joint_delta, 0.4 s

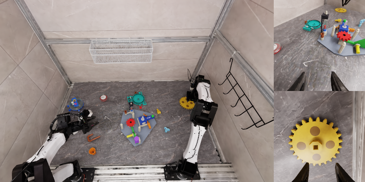R joints -20 138 125 -68 2 -9, 473 -477 62, 13 -6 -99, -20 -98 3, 46. L joints 12 66 29 -13 54 44, 283 220 136, 53 -73 -43, -81 -59 0, 41. Camera -104 -50 896, 64 0 -77, -2 -100 -1

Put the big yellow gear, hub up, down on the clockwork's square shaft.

R503497500524483491499 L500500500500500500499
